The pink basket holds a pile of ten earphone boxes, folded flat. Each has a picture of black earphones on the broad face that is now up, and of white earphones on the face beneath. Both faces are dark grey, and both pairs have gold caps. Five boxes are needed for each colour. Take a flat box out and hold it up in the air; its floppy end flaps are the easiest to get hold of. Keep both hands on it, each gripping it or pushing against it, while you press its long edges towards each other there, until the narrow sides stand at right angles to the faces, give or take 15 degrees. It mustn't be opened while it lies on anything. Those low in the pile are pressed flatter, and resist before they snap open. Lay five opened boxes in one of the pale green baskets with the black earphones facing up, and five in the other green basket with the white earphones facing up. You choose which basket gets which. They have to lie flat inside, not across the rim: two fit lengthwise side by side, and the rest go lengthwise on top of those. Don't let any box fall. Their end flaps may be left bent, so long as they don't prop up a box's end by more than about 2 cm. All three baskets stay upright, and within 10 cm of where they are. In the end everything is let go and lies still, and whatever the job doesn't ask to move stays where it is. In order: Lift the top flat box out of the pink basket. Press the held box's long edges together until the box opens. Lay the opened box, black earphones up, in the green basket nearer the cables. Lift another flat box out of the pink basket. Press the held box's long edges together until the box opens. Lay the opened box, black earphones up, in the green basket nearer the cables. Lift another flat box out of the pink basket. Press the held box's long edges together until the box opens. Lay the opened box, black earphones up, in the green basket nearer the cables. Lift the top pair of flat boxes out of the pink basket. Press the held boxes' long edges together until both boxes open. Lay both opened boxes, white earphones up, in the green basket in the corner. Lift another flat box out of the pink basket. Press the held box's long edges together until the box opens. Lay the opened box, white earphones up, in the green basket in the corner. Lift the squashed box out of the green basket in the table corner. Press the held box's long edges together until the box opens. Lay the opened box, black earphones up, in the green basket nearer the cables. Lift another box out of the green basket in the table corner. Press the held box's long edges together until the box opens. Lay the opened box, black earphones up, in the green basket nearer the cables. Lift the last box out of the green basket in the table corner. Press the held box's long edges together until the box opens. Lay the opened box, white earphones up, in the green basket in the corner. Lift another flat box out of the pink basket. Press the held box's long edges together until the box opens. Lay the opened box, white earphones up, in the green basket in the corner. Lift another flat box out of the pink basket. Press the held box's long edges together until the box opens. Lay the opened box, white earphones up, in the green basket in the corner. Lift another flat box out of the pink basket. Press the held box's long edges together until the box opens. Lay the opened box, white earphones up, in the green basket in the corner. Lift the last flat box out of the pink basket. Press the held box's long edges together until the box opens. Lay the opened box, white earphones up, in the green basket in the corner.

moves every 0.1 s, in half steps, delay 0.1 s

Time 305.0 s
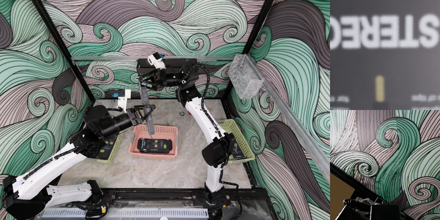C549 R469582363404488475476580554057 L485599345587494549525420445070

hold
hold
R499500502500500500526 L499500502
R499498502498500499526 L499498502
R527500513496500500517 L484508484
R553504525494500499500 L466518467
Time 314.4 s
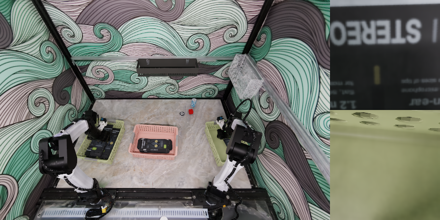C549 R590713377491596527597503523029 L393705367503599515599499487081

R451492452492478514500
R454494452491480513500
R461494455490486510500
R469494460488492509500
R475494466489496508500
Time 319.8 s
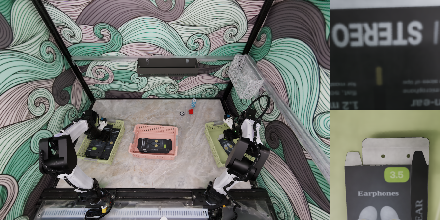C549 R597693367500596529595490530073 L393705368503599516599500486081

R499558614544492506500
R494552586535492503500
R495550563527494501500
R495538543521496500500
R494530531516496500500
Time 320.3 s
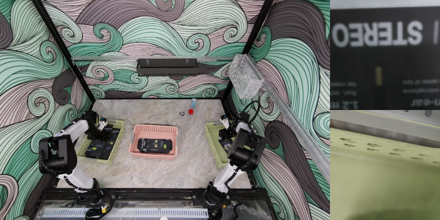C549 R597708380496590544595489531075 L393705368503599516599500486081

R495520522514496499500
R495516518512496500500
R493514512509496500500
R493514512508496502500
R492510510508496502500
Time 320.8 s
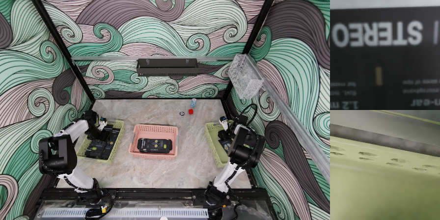C549 R598712382497588547594487530075 L393705368503599516599500486081

R492506510508496502500
R492502510506496501500
R493500508506498501500
R493502508505498503500
R493502508505498503500
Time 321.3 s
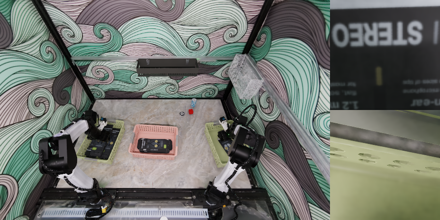C549 R598713382497588547594487530075 L393705368503599516599500486081

R493500508
R495502504
R495502502
R497502501
hold
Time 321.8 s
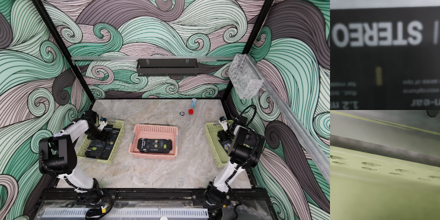C549 R597713383496587549594487531075 L393705368503599516599500486081

hold
hold
R496502500500500500494
R494504499500498500494
R495502497500500500488
R496502498498500499488
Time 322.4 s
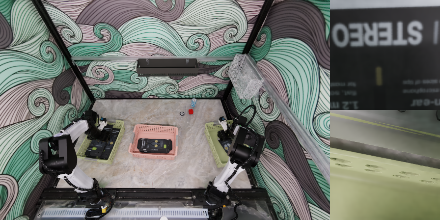C549 R597713383495587550594487531068 L393705368503599516599500486081

R497502496498500499488
R502500496499500497488
R502502496499500497488
R502500496499500497494
R502500496499500497494
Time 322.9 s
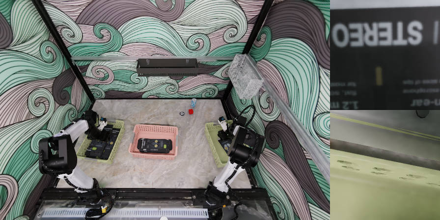C549 R596713383495587550594488531057 L393705368503599516599500486081

R502500496499500497494
R502500496499500497504
hold
R502500496
R502502496
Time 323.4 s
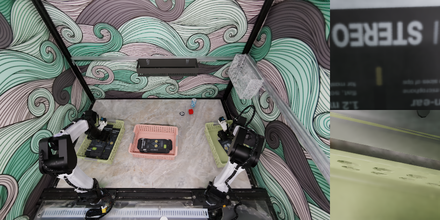C549 R596713383495586550594488531057 L393705368503599516599500486081

hold
R495476497497506501500 L500480500
R487454499495510504500 L500460500
R476416494497516505500 L502436501504498497500
R471382491501524507500 L506422497507494495500
R469344485509530509500 L517416489516490491500
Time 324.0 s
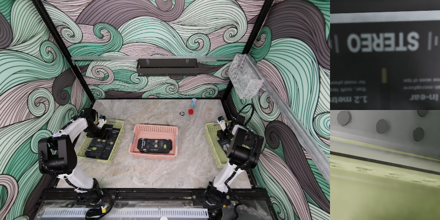C549 R593710381497588547595488529057 L392700369502599517599500487081

R469326478513532514500 L527412488524484486500
R475318466520530518500 L538420489533480477500
R479316456525528521500 L544430490537476470500
R481316451533522523500 L551446487540478465500
R482314449539516524500 L553452491542478461500
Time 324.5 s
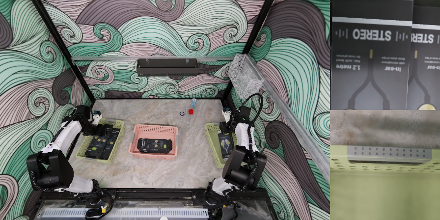C549 R589679376502583556599489512057 L396685368508594534600493496081

R486310460546510523500 L556452494546480459500
R482306474550504521500 L556448499549482456500
R471306495552498522500 L557442497550486455500
R462310511553494525500 L559438496551488453500
R437330540550484534500 L559434492552492451500
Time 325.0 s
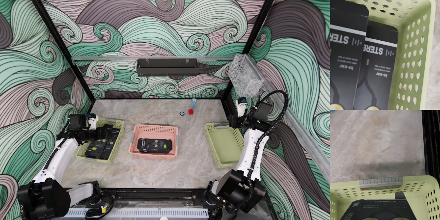C549 R588646370501565576600496502057 L405677363521579557596471504081

R416346565549478543500 L561434486550496450500
R392364584544468552500 L562432479549502449500
R372372599541462557500 L563430478549506449500
R363370591538458560500 L565428477549512449500
R356360578538456560500 L566424479548516451500
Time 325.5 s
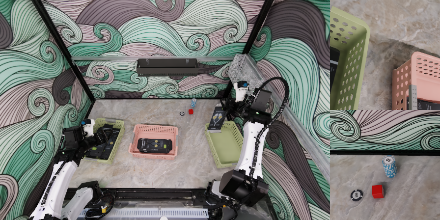C549 R572625384476544586597520516057 L414668358537552577584445497081

R346354559535452561500 L569410490545522452500
R342354545531448560500 L572398498545526452500
R337360526522442560500 L574382502542530453500
R337364510518438558500 L575378500542532453500
R333372488511434554500 L573372492540534453500
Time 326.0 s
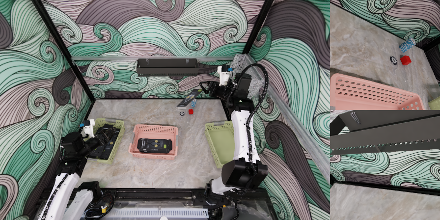C549 R541609396440520577575549545057 L427654356556521580563427474081

R333376472508430552500 L571374482538536452500
R333382451502428547500 L568378469537540454500
R338388438499424543500 L565380456536542456500
R343400420494422536500 L562386441532544458500
R350410408492420532500 L559388430531546460500
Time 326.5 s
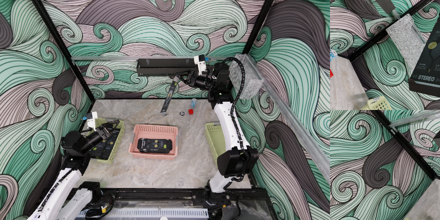C549 R507594393410500545532569565057 L440634354574491566533419452081

R357422391489418524500 L554396418528550461500
R364432379488418518500 L549402411529550464500
R376442365487418511500 L542410400528552465500
R387450357485418506500 L536418394526554469500
R434460397492442502500 L520442418522538478500
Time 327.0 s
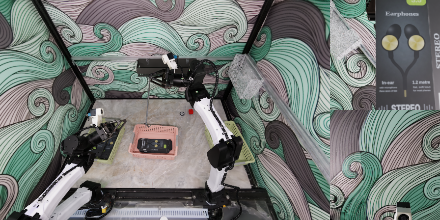C549 R475586374401489495488579560057 L452618343586467539498422438081

R475470438499466502500 L507466442515524485500
R507476472504486502500 L498482462511512492500
R516476488508496502500 L498492474509506496500
R513480493508498502500 L499498481506504497500
R512482495508498502500 L500502484505502498500
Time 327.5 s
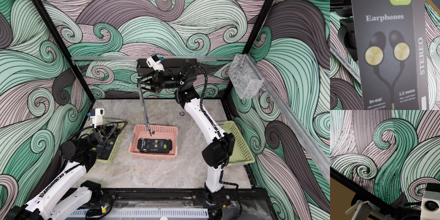C549 R467584363404488476477582552057 L454612336587458526484426435081

R511484497506498501500 L501502487
R505492498 L499500490
L499498493
R498504504
R498504504
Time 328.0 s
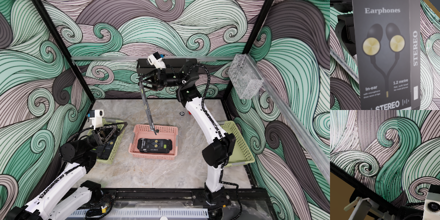C549 R469581362404488475476580555057 L454612334587457525483428433081

hold
hold
hold
hold
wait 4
L543488505496504503513
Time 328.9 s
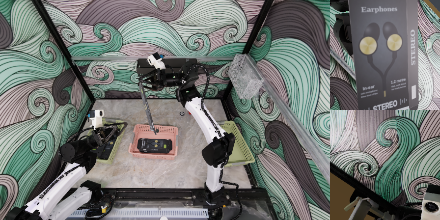C549 R469582363404488475476580554057 L454612334587457525483427433081

L586474509495506504513
L615458516495506504508
L612450532496496503500
L596456546496490498500
L580460549498488495500
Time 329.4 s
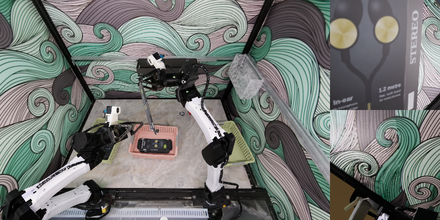C549 R469582363404488475476581554057 L473608331591461515478425438093

L554450534504488493500
L538444523507488492500
L521446512504486497500
L513454505502482505500
L512472511497478514500
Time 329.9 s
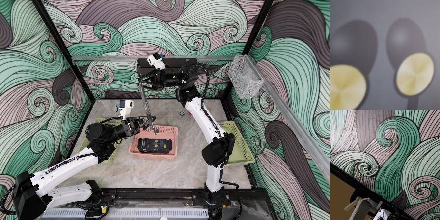C549 R469582363404488475476581554057 L485603335590461518480424438093

L507482516495474522500
L505488519493470526500
L506494522492470527500
L504498518494476519500
L499500518498482512500
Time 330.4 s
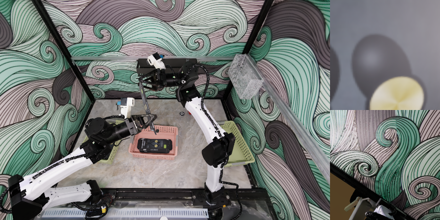C549 R469582363404488475476581554057 L488601336592475530498421439093

L494496515499488506500
L492486510502492501500
L492482507501494498500
L492482507501494498500
L492482507502496496500
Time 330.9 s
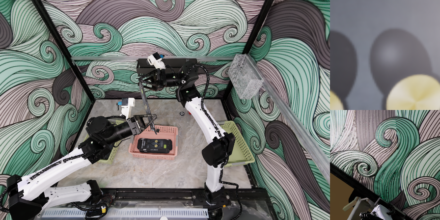C549 R469582363404488475476580555057 L488603337592481534505420441093

L493484505
L497486501
L498488499
L498490499
L499492497
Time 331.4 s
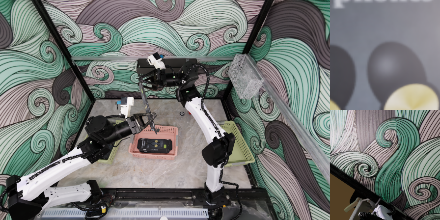C549 R469582363404488475476581554057 L488602338591480536506420441093

L499492497
L499494497
L499494497
L501496498
hold
hold
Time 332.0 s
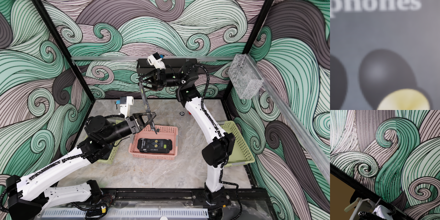C549 R469582363404488475476581554057 L488601338591479536505420440093

hold
hold
L509506505497496505495
L515508510495494509495
L513518514491486520492
L508528514489478528492
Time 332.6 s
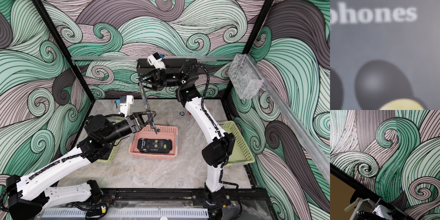C549 R469582363404488475476581554057 L488600338591480537507420441088

L501530510491478529492
L497530510492480527492
L498526508494486519492
L501522503497492514492
L502518501500496509492
